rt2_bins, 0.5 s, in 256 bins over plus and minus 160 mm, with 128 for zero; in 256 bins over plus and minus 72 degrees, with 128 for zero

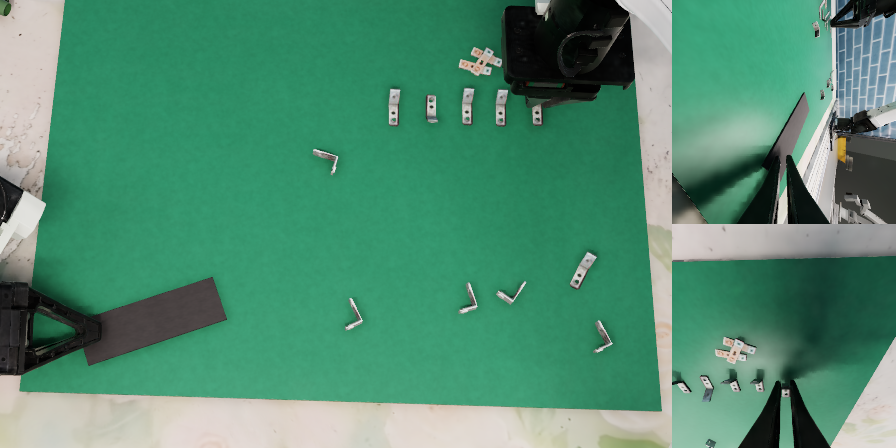R 402 -258 26, -1 0 -100, -5 -100 0, 9. L 197 132 19, 8 -85 -52, -18 -52 83, 6. Camera 1 -3 854, 32 -8 -94, -4 -100 7

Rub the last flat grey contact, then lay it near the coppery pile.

0 115 125 154 128 128 123 204 128 128 128 128 128 128 235
